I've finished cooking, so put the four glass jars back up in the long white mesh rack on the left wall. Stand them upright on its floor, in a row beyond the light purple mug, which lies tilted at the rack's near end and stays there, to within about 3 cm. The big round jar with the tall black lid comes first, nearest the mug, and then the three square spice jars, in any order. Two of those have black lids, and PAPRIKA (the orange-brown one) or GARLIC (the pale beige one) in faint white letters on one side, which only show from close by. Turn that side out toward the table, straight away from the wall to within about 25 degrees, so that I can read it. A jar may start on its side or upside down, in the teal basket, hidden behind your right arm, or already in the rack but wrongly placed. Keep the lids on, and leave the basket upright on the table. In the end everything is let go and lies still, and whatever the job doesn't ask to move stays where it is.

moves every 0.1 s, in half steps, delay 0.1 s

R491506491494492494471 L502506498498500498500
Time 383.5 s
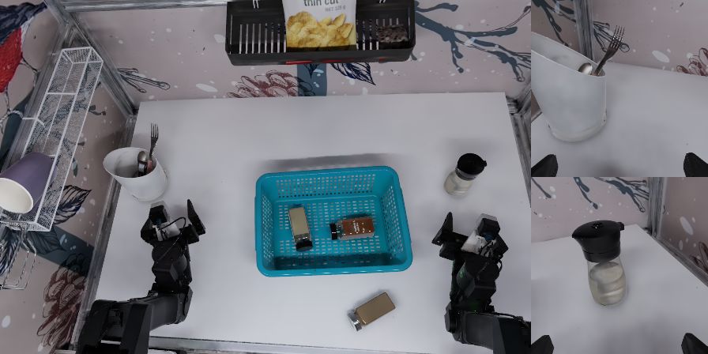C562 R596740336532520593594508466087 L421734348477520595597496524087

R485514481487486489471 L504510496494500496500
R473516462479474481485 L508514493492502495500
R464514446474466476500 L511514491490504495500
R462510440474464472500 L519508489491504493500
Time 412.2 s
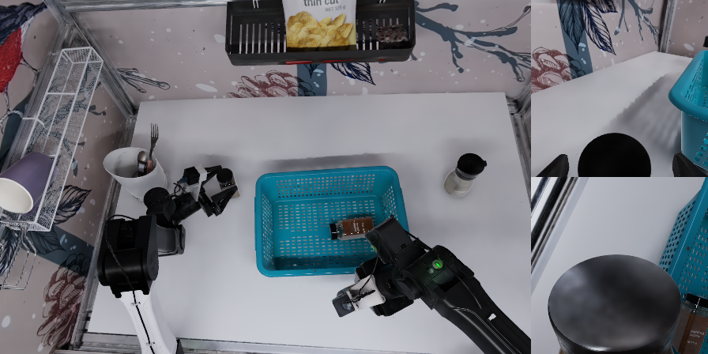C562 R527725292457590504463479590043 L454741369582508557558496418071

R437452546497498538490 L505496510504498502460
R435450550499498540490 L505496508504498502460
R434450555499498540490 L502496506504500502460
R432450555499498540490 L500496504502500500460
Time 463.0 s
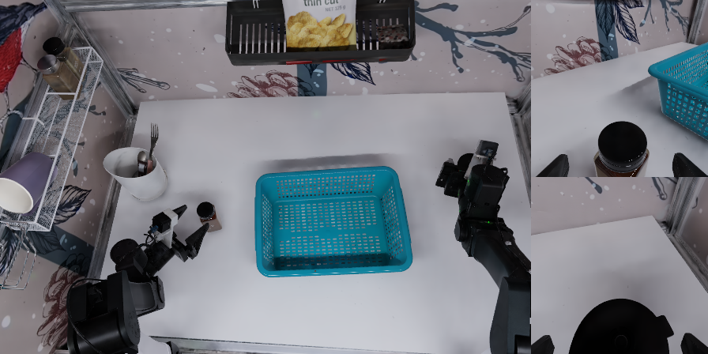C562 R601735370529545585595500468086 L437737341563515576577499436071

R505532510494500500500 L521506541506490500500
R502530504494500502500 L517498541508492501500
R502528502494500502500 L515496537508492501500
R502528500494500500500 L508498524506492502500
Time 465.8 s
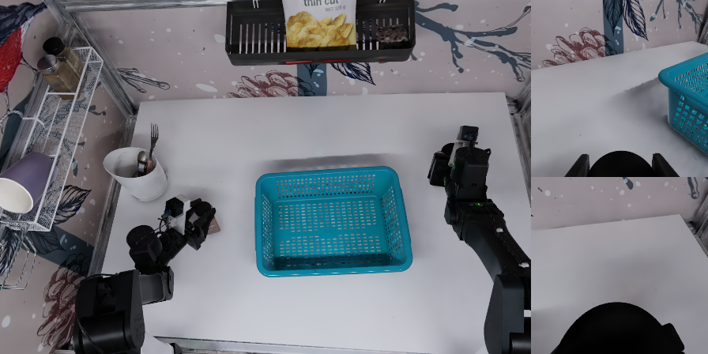C562 R589731376520550584597499477054 L442737349558521579581493442042

R444370528536490502490 L487440521510492499490
R444370526536492502490 L486440523508488499490
R443370524534492502490 L484440523506486500490
R432360525536490504490 L480432527506484500490
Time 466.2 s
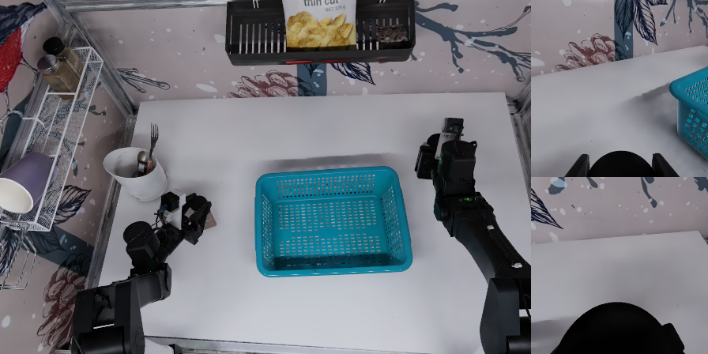C562 R581725379515547587599500483054 L440733351554520582584493446042

R445370522534492504490 L486436523508488499490
R441372518534492504490 L484434523508486499490
R441376516532492504490 L482436523506484500490
R429370517534490506490 L480426525508482499490
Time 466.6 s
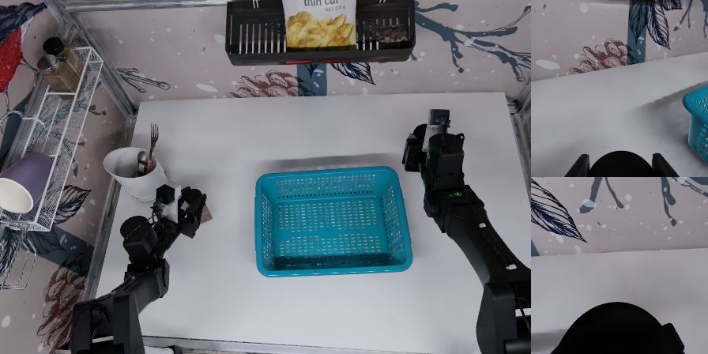C562 R572718381509543590599501489054 L438728354548522585588493452042

R415364518534488506490 L476414528510480501490
R413368516535488508490 L476414526512480501490
R415376514531490508490 L476416524510480501490
R419388512529490508490 L475418522510480499490
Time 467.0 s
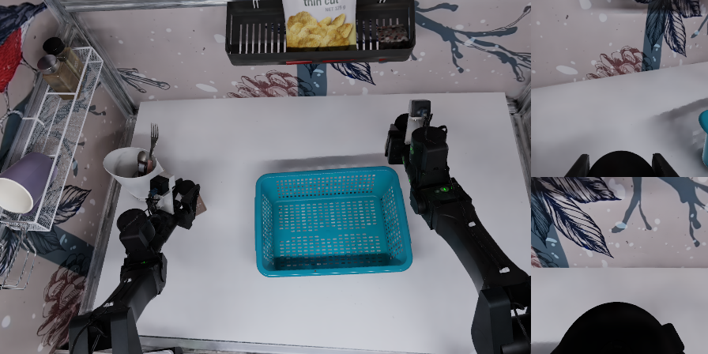C562 R559709383501537593600502498054 L435722357539522589592495461042

R420398509526492506490 L475416522508480499490
R416408508524490506490 L477412520510480499490
R414414506520490507490 L477410518510480499490
R414414506521490509490 L477410516512478499490
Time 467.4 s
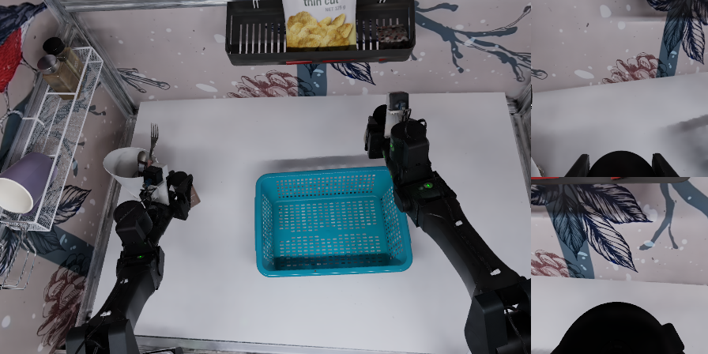C562 R545701384494532594600503505054 L431716360530523592595495470041

R414412502521490509490 L475410514512478499490
R412412498523492508490 L475408512512478499490
R412414496521492509490 L475404510512478499490
R409420494521490511490 L474400508514478501490
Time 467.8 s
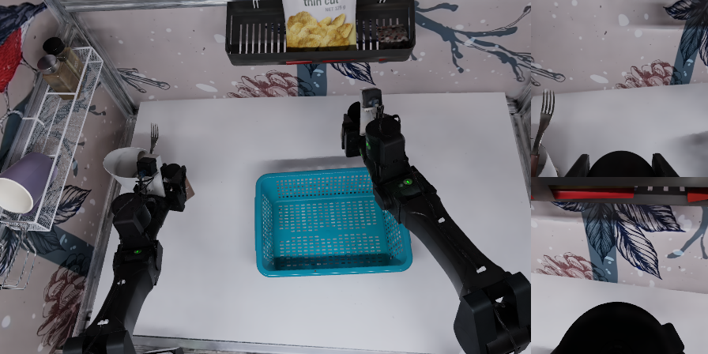C562 R529696384486531594599502514054 L428709363519525595598496481041

R411424494519490511490 L474400506514478501490
R413426492517490511490 L474400506514478501490
R411430490517492511490 L474400504514478499490
R409432486517490511490 L476400502514478499490
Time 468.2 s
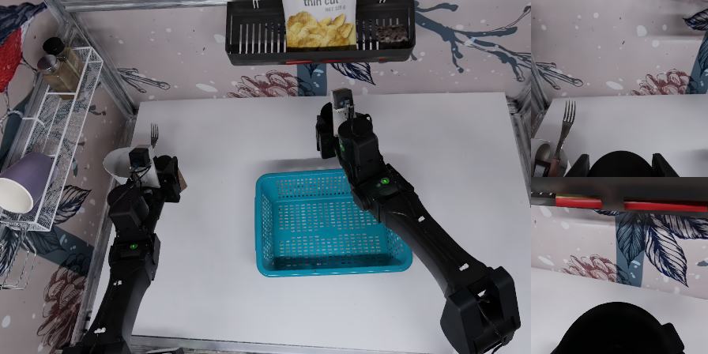C562 R514694383478530593598503522054 L424703365509525596600497491041

R409434482515490511490 L476398498514480499490
R411440482515490511490 L476396496514478499490
R412444480513490511490 L476396494514478499490
R412446480513492511490 L475396492516478499490
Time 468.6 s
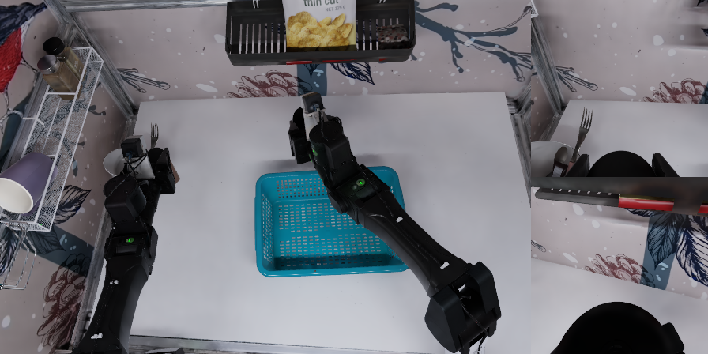C562 R499695380471531591595502530054 L421696366499526597600498501041

R412452478513492509490 L475398490516478499490
R412456476513490509490 L473396488516478499490
R414460474511490509490 L475394488516478499490
R416462474511490509490 L475392486516478499490
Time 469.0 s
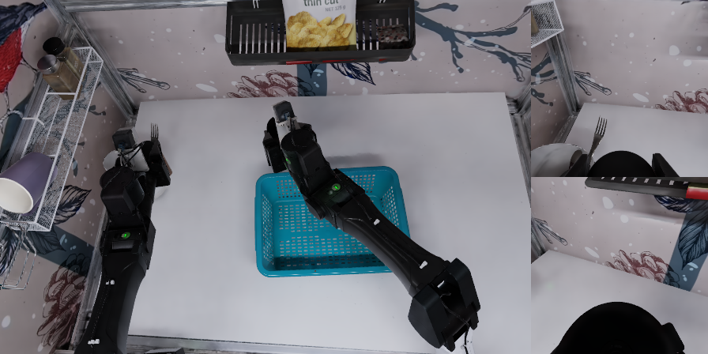C562 R486697376466533588593502536054 L418690367491526596599499510041

R418464473509490511490 L477396484516478499490
R418466471509490511490 L477400482514478499490
R443458480511494511490 L481418483514484499490
R442462478511494511490 L481418481514482499490
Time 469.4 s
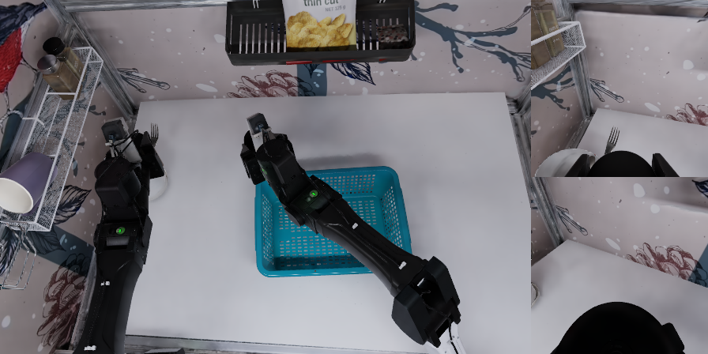C562 R472702371459536584590501543054 L415681366480524595598500520041

R440466476509494511490 L479418481512482499490
R426470473509492511490 L479408479512480499490
R440462478509494511490 L483416483514484499490
R440470472509492511490 L481424483514484499490
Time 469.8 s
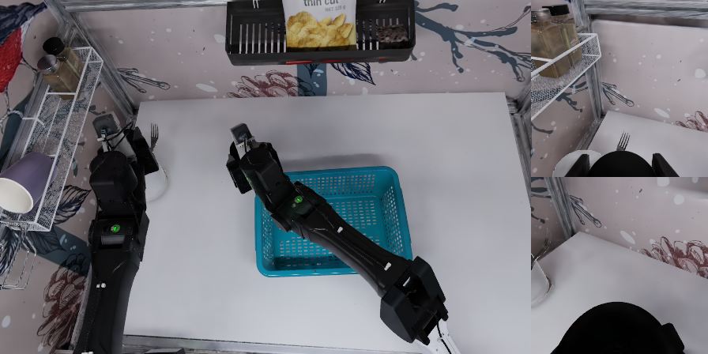C562 R465706368457539581588500547054 L413675365474524593596500527041

R440476470507492512490 L481432483510482499490
R432480469507492512490 L479424483510480497490
R442470476507494514490 L483428485512484497490
R438474470507492512490 L481430481512484497490
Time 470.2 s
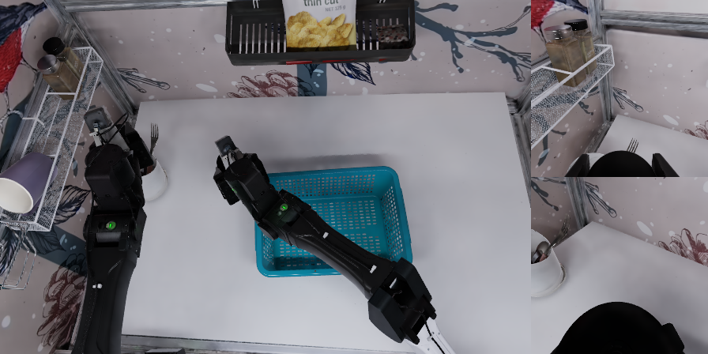C562 R457712364454542578586499551054 L411669364466524591594501534041

R438478470507492512490 L479434479508482499490
R434480470507490512490 L478428477508480499490
R429492463507490510490 L478420477510478499490
R429502457505488508490 L478420473512478499490
